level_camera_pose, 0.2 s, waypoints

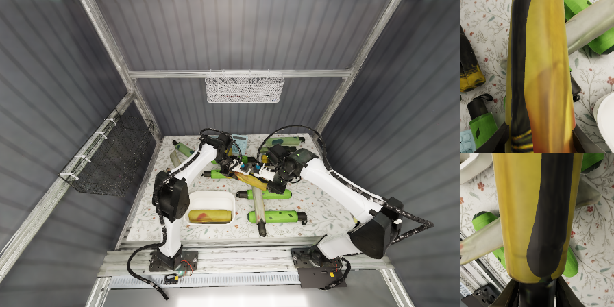R 185 628 311, -15 99 8, 48 0 87, 33. L 37 640 391, 60 79 -12, -47 23 -85, 46. Camera 795, -1 77 63, 100 1 0
R546657328485599508548500587033 L509660348560579488453523415046

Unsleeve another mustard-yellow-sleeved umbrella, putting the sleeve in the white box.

R554658323486599507549500587000 L507660349560579488453523415002
